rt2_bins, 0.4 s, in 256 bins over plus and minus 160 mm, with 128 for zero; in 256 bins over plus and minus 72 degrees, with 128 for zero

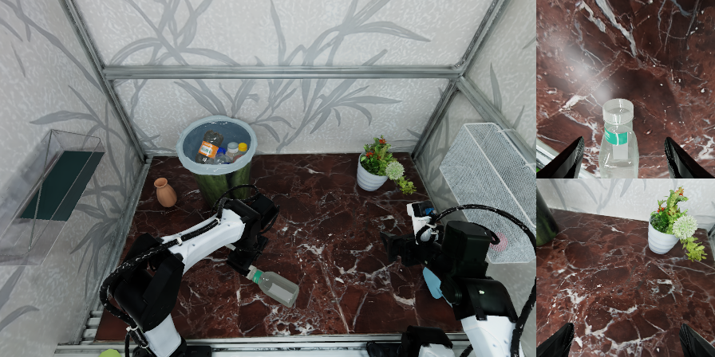R 247 -282 237, 82 18 -54, 21 -98 0, 90. L 240 109 89, 1 -3 -100, 86 -51 2, 72. Camera -109 60 886, 64 -1 -77, -1 -100 0

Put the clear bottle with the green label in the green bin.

0 128 128 128 128 128 128 0 128 128 129 128 128 128 51
